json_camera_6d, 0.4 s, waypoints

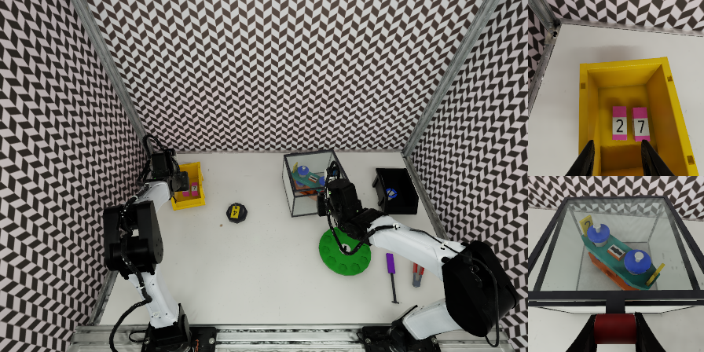R 202 62 880, -11 -27 96, 99 -12 8, 30. L -316 16 995, -8 -7 99, 99 -11 8, 42. Camera 886, -1 -63 -77
{"right": {"position": [0.202, 0.062, 0.880], "rotation": [-0.096, -0.955, -0.282, 0.990, -0.122, 0.076], "gripper": 0.030}, "left": {"position": [-0.316, 0.016, 0.995], "rotation": [-0.100, -0.992, -0.078, 0.992, -0.106, 0.075], "gripper": 0.042}}

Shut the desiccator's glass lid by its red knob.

{"right": {"position": [0.202, 0.075, 0.892], "rotation": [-0.096, -0.957, -0.273, 0.990, -0.121, 0.077], "gripper": 0.024}, "left": {"position": [-0.316, 0.016, 0.995], "rotation": [-0.101, -0.992, -0.078, 0.991, -0.107, 0.075], "gripper": 0.042}}
